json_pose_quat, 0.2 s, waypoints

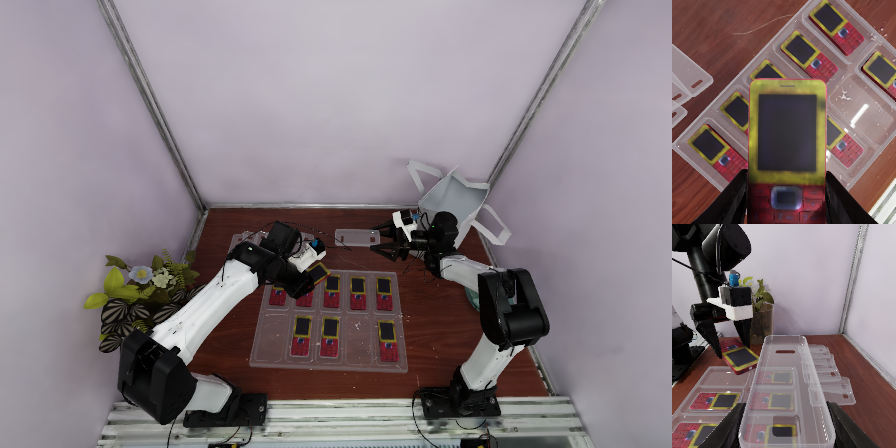R 365 -90 258, 6 100 -1, 100 -6 0, 54. L 269 106 196, 26 -41 -88, -79 -61 5, 52. Camera -127 56 903, 65 -5 -76, -4 -100 3
{"right": {"position": [0.365, -0.090, 0.258], "rotation": [0.484, -0.517, -0.486, -0.512], "gripper": 0.054}, "left": {"position": [0.269, 0.106, 0.196], "rotation": [0.132, 0.873, -0.420, 0.210], "gripper": 0.052}}

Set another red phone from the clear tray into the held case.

{"right": {"position": [0.362, -0.070, 0.205], "rotation": [0.496, -0.514, -0.494, -0.497], "gripper": 0.013}, "left": {"position": [0.283, 0.128, 0.214], "rotation": [0.152, 0.821, -0.510, 0.208], "gripper": 0.011}}
